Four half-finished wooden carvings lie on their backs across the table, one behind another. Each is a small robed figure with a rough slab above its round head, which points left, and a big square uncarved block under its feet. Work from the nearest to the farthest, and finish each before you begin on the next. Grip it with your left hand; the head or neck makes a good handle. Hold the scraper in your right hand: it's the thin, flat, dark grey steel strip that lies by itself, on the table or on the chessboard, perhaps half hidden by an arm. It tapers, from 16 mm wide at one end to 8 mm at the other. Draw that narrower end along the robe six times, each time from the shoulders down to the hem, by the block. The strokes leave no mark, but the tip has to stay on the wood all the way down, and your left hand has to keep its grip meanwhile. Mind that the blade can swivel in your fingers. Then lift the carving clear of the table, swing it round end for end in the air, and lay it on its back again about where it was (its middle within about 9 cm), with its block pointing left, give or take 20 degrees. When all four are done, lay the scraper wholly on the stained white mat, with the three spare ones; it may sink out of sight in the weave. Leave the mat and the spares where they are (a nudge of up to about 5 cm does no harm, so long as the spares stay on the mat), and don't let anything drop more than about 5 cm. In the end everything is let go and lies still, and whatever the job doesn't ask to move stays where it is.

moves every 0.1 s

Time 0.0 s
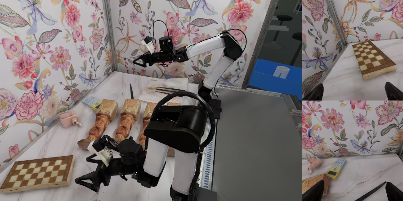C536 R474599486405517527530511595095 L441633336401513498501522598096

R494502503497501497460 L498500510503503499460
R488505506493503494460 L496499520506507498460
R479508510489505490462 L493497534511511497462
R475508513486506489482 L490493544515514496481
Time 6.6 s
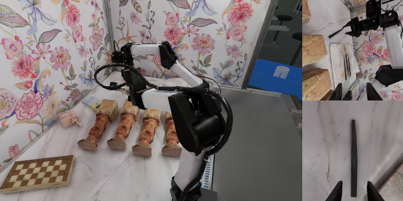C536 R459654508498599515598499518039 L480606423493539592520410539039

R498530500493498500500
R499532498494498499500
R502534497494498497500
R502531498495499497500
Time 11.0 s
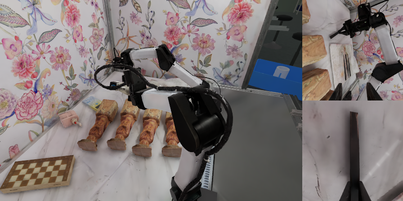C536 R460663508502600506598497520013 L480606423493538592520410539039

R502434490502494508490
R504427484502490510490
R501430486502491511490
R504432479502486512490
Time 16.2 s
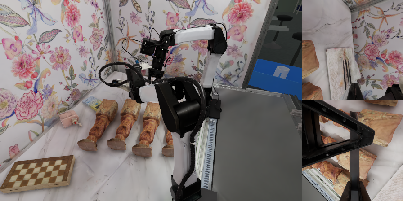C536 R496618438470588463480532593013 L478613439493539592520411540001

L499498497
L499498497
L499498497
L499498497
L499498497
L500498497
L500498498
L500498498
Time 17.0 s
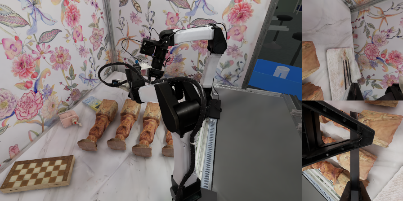C536 R496618438469588463480532592013 L478613439493539592521411540001

L501498498
R502501501 L501498499
R502501501 L501499499
R502501501 L501498499
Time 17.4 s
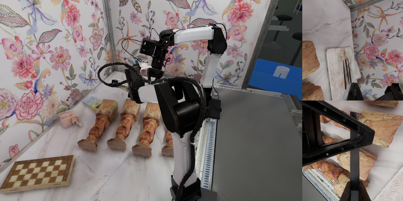C536 R496618438469587462480533592013 L478613439494539592521410540001

R502501501
R502501500
R502501500
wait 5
R501500501500500500530
R500500501500500500530
R500500500500500500523
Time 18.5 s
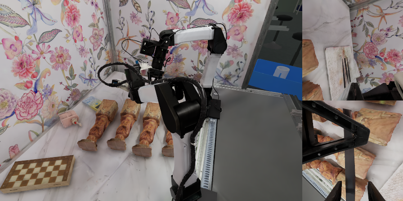C536 R497619439470589464481531593041 L478612438495538592520410539001

R499499498 L498501500
R499499498 L498504501
R499499498 L498504501
R499499498 L498504501
R501499494500503502500 L498506497497499497500
R503499490502506504500 L498507494495499494500
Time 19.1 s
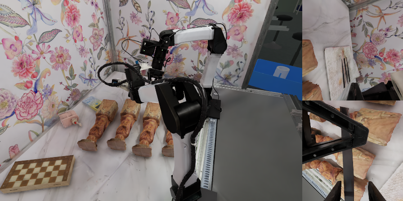C536 R497619438470589465481531593042 L478612438495539592520410539001

R506499484506509507500 L498510488491499488500
R507497483510513510500 L499511484488500484500
R504494485513514512500 L502507482488501481500
R501494489514516513500 L504503482488502480500
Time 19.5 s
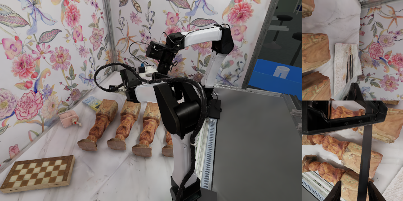C536 R501619430462589474482520596042 L476616433499549587506413549001

R498494492515515514500 L506503482488502480500
R498494493515514514500 L507504481487502479500
R499490494515511514500 L507505481487502479500
R499487495515508515500 L507507480487502478500
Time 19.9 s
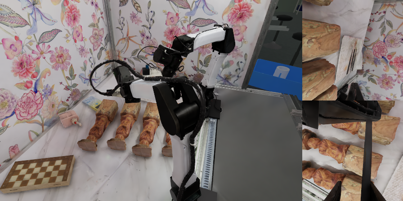C536 R503619425452587490485504599042 L476616428508557582492419558001

R499484496514505515500 L507511480486502477500
R499482496514503516500 L508515480485502476500
R496480496513500516500 L509519480484502475500
R494478495512497517500 L510521479483502474500
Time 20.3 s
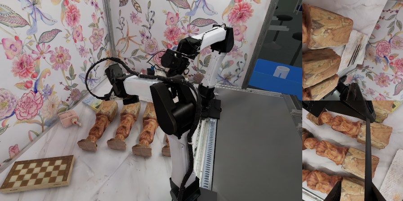C536 R505617421443582499481488597042 L475617423519563575478428566001

R490478495511494517500 L510520478483502474500
R486477493510490518500 L510518478483503474500
R484478493508487518500 L512517477483503474500
R485481492507485517500 L513516477484503475500
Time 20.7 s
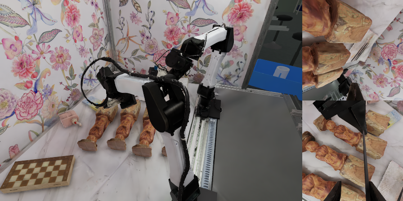C536 R503613418433574498472477593042 L473620418531568567465443574001

R488484494505489513500 L515513481488503480500
R488484493504489512500 L515512483489503481500
R488485492502489511500 L514509485490503482500
R489487493501488511500 L511508487491503483500
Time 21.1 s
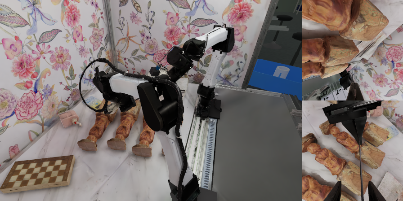C536 R501611416428569493462470587042 L474622414540569561459454579001

R491488493500490510500 L510508487491503484500
R490488493499490509500 L511508486491503484500
R490488493498489509500 L512508487491503484500
R490488494497489509500 L512507487492502483500
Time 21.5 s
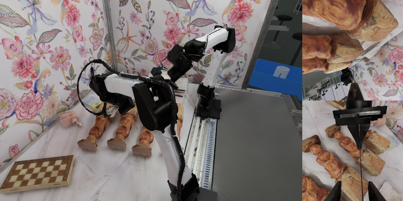C536 R499610414426565485454466582042 L474623411546569557456462581001

R492489495497492507500 L512506489493502486500
R493489495497495506500 L511504492495502488500
R494490495497498505500 L511502495496502490500
R495491497497499504500 L510502496497502491500
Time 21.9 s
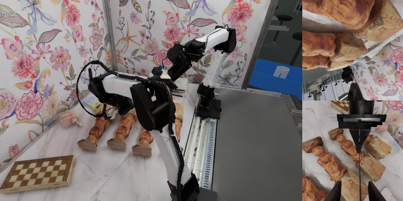C536 R499609413425563480450466579042 L474624410549568555455466582001

R496492499497500504500 L509503496497501492500
R496493499497501504500 L509503497497501492500
R497494500497501503500 L507503497497501493500
R498495501498501502500 L506502497498501495500
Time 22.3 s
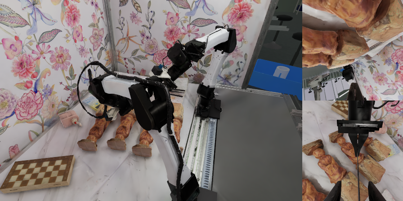C536 R498608413424561479450466580042 L475625410553566553454469583001

R498497501 L504500498499500497500
L503499498
hold
hold
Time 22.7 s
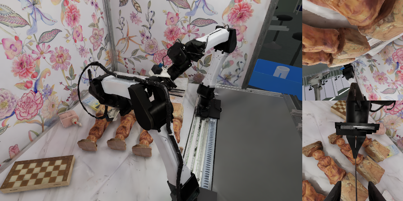C536 R497607413423560478451466580042 L476625410554565553454471584001

hold
R501502502
R502504504
R502503504
R502501503
R501500500 L499497500
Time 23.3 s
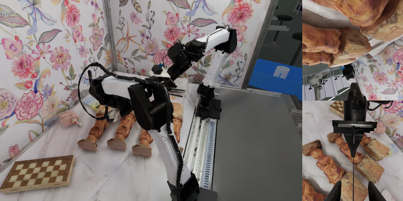C536 R498608414423560479451466581042 L476626409555565552453472584001

L499497500
L499497500
L499497500
L499497500
L500498500
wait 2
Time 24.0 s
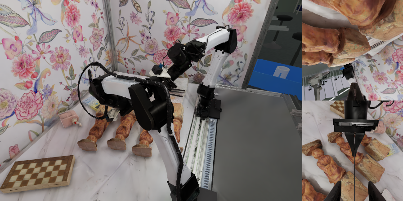C536 R498608414423560479451466580042 L476625409554565553453470583001

hold
hold
hold
R500500500500500500460
R500500500500500500460
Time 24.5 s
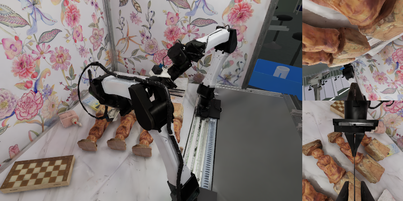C536 R498608414423560478451466580001 L476625409554565553453471583001

R500500500500500500481
hold
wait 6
R500500500500500500514
R500500500500500500514
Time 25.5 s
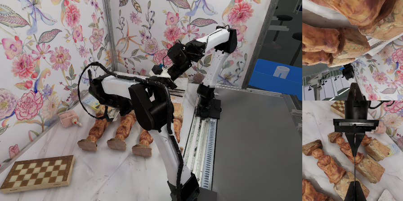C536 R498608414423560478451466580009 L476625409554565553453471583001

R500500500500500500510
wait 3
R499498499
R498496498
R498496498
R498496498
R498496498
R498496498
R498496498
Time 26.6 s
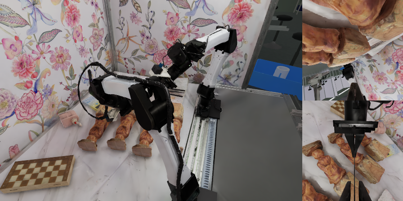C536 R498607414423560478451466580014 L476625409554565553453471583001

R498498499
hold
hold
hold
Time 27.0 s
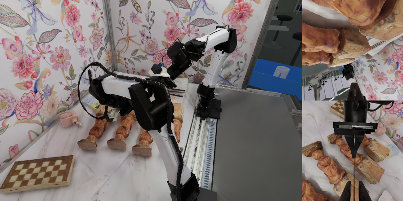C536 R497607413423560478451466580014 L476625409554566553453471583001

hold
hold
hold
R500500500500500500486
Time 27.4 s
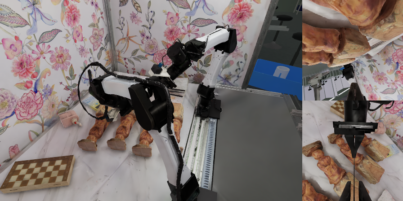C536 R497607413423560478451466580003 L476625409554566553453471583001

R500500500500500500486
hold
hold
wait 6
L500500500500500500540
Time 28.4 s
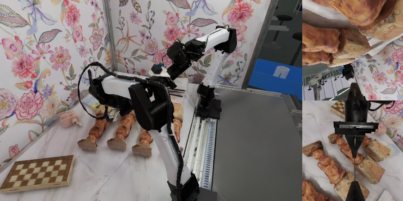C536 R498607413424561478451467580001 L476625409554566553453471583008

L500500500500500500540
L500500500500500500536
L499499501500500500513
L499499501500500500507
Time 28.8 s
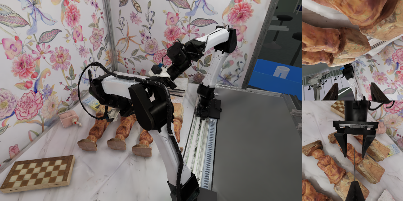C536 R498608413424561478451466580001 L476625409554566553453471583051

hold
hold
L499500501
R508494501499501499500 L493502490
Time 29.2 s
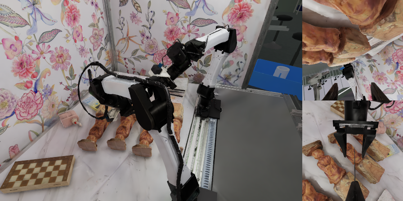C536 R498608413424561479451466580001 L476625409554566553453471584052

R516489502498501498500 L488505479
R524488503495502494500 L489507466498502503500
R529489503491503490500 L494509457496504505500
R530497502487504484500 L513509456492508510500
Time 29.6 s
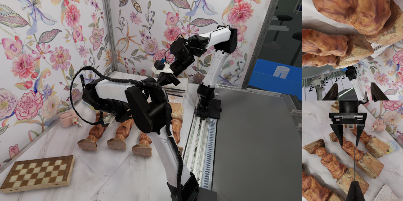C536 R502603415426563478452471583001 L473627400553568551454472584052

R529506499484504479500 L528504459491511514500
R529513497483504477500 L536501465490513518500
R528515496483504476500 L539502469489513519500
R523512496486504480500 L529505478491511515500
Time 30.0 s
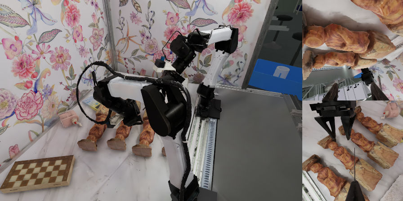C536 R509605414437573472452492587001 L484625391547579539470473592052

R522510495486504480500 L526509478490509516500
R523510494485504480500 L526510477489509517500
R520510495487503482500 L522509479490507515500
R521510494486503481500 L524507480491507516500
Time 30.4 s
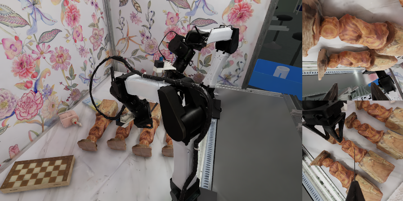C536 R513607414447578466456509589001 L494625386539588526485478596052

R522510494485503480500 L524510478490507517500
R520508494487502482500 L520512479490505514500
R521508493486502481500 L522513479490505515500
R524509492485502480500 L522515478490505517500
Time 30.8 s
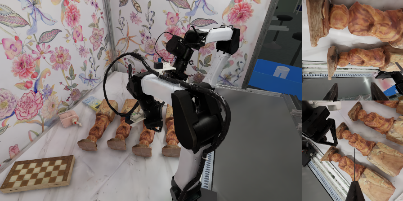C536 R517608414457580459462525589001 L504627381528595516498484599052

R521509493487502482500 L519516478490503515500
R523510493487502481500 L519513481491504515500
R523511494488502481500 L514513483492502514500
R523512495488502481500 L512514483492502514500
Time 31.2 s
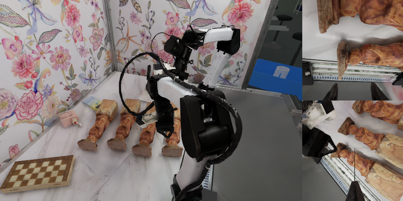C536 R520608412465580451469539587001 L513629376517598506509493599052

R521512496491501483500 L509512486494500512500
R521512495491501484500 L505510488495499511500
R521510495491501485500 L503509490496499510500
R520511496491501485500 L503509490496499508500
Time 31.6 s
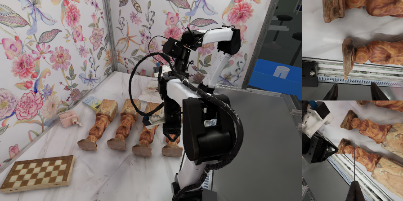C536 R522610412473580446476548584001 L518631373510600501513498599052

R519509497491500486500 L502508491497499508500
R519508497492500487500 L502507491497499507500
R518506496493500489500 L500506493498499506500
R519507496493500488500 L498505494498498505500
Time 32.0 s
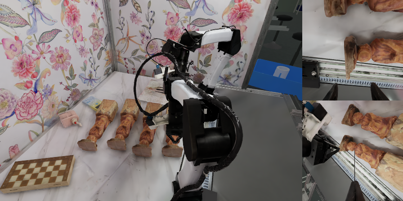C536 R524611411477579442480554582001 L520632372506600499515500599052

R520507497492501486500 L496505495499497504500
R519508497492501486500 L496505495499498503500
R518507497493500489500 L496505495499498503500
R516505497495499491500 L496505495499498503500
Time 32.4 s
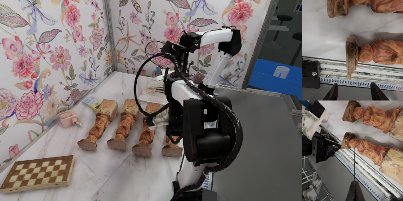C536 R526612411482577439486559580002 L520632371504600498514501599052

R514504497496499493500 L497504497499498503500
R512503498496499494500 L498502499
R512504498497499494500
R510503499498499495500
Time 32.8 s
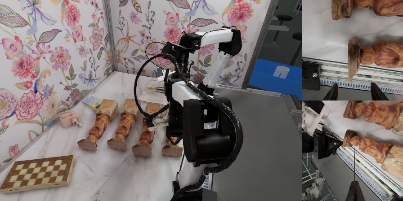C536 R527612411484576437487561578002 L519633371502600498513502599052

R507502499499499496500
R504501499
R502501500
hold
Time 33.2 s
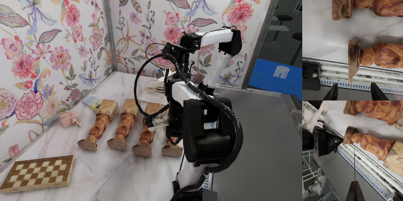C536 R529612411487576437488562577002 L519633371502600498512502599052

hold
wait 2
R495507496501499498500 L500509499
R491513491501498496500 L499518499500502499500
R488517488502497495500 L499524500
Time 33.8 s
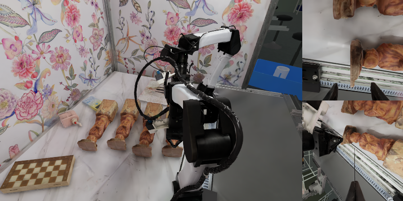C536 R528615410490578438491562578002 L519637369502600496513503599052

R487515487501497496500 L499522503
R489510487500497498500 L499518506502502500500
R492504489499497500500 L499514507
R492502489499497501500 L499511506
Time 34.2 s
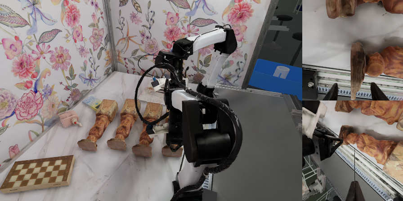C536 R525620408495579439493561579002 L519642370502600498513502599052

R492502490499497501500 L499510505
R492502489499497500500 L499510503
R492501489499497500500 L498510502
R492500489499497501500 L498510502
